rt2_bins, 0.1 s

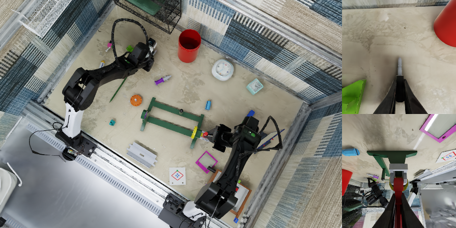R 332 -208 151, -14 62 -77, -98 -21 0, 13. L 541 231 15, 62 -3 -78, -4 -100 0, 14. Camera 163 -126 1189, 16 9 -98, 53 -85 0

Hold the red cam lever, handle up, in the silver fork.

0 127 128 126 128 128 128 255 128 128 128 128 128 128 255
